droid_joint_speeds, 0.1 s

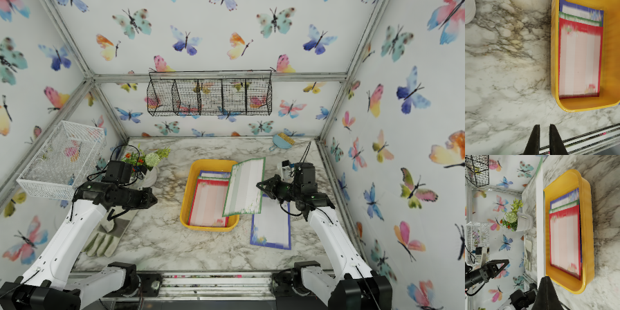R joints 5 63 47 -26 -43 46, 284 -163 232, 49 74 -47, -6 -50 -86, 1. L joints -7 66 63 -64 16 -10, 238 229 206, 35 -31 -88, -7 -95 30, 12. Camera -120 -65 901, 63 0 -77, -1 -100 -1

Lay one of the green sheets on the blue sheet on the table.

[-0.42, -0.04, 0.02, -0.36, -0.24, -0.41, 1.00, -0.13, 0.04, -0.01, 0.07, -0.09, -0.13, 0.87]
